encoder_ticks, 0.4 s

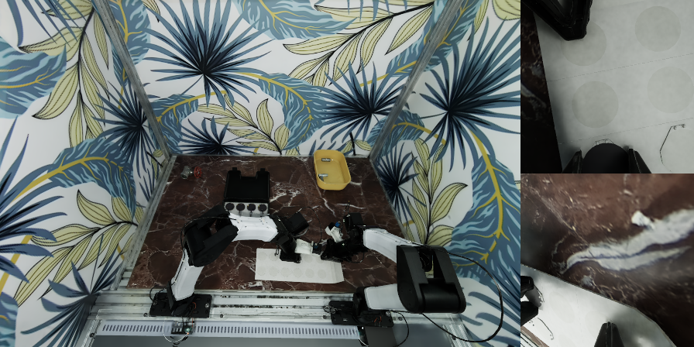R joints 2 79 29 -36 -31 5, 185 -209 14, 2 51 -86, -2 -86 -51, 0. L joints -60 116 74 -26 16 39, 180 -107 16, -9 -44 -89, -98 21 0, 33. Camera -145 32 870, 66 2 -75, 4 -100 1
2073,2946,2383,1634,1697,2107,0,1366,3373,2895,1749,2233,2490,33

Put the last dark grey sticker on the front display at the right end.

2074,2956,2376,1629,1724,2106,0,1395,3437,3008,1608,2316,2493,28
